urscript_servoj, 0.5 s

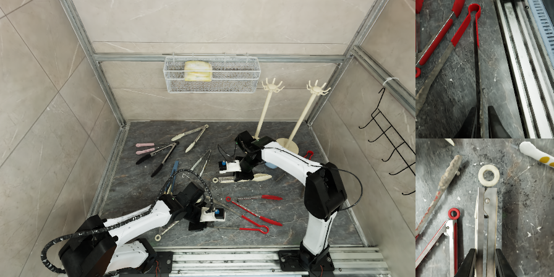R joints 31 110 88 -59 -18 -62, 311 -57 97, -4 33 -94, 100 7 -1, 24. L joints -46 70 32 -25 30 44, 122 56 72, -9 -64 -76, -99 13 0, 14. Camera -115 85 886, 64 -2 -77, -1 -100 1
servoj([0.5472, 1.9264, 1.5277, -1.0274, -0.3114, -1.0841]) # right
rq_move(190) # right
servoj([-0.7981, 1.2244, 0.5657, -0.4413, 0.5225, 0.7729]) # left
rq_move(217) # left

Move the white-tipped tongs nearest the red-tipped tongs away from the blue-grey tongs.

servoj([0.4872, 1.6454, 1.3025, -1.0521, -0.2860, -1.0261]) # right
rq_move(255) # right
